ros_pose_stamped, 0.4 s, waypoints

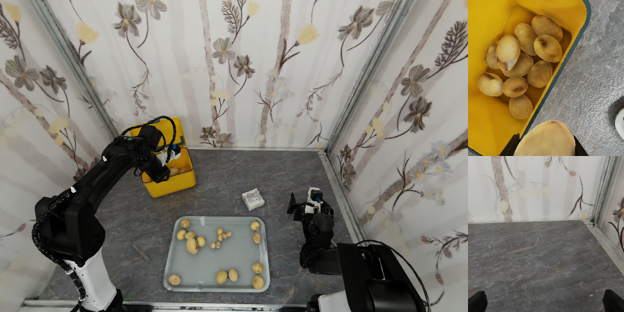R 366 -327 131, 98 -10 -15, -10 -100 1, 95. L 432 233 172, 29 -6 -95, -64 -75 -15, 40. Camera -44 -50 803, 68 0 -73, 1 -100 1
right_pose: {position: {x: 0.3663, y: -0.3268, z: 0.1309}, orientation: {x: 0.758, y: -0.033, z: 0.651, w: 0.036}}
right_gripper: {position: 0.0946}
left_pose: {position: {x: 0.4316, y: 0.2327, z: 0.1720}, orientation: {x: -0.924, y: 0.352, z: -0.149, w: 0.024}}
left_gripper: {position: 0.0396}

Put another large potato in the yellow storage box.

right_pose: {position: {x: 0.3663, y: -0.3269, z: 0.1311}, orientation: {x: 0.757, y: -0.033, z: 0.651, w: 0.036}}
right_gripper: {position: 0.0948}
left_pose: {position: {x: 0.5086, y: 0.2851, z: 0.1697}, orientation: {x: -0.957, y: 0.203, z: -0.208, w: 0.021}}
left_gripper: {position: 0.0345}
